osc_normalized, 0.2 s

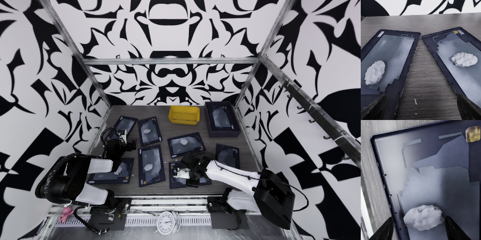R 125 -111 31, 0 22 -97, 100 -7 -2, 69. L 374 295 52, 88 -3 -47, -4 -100 -2, 94. Camera -49 -55 801, 62 -1 -78, -1 -100 1

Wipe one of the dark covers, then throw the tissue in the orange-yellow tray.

[0.004, -0.006, -0.039, -0.002, 0.002, 0.001, -0.48, 0.000, 0.000, 0.000, 0.000, 0.000, 0.000, -1.00]
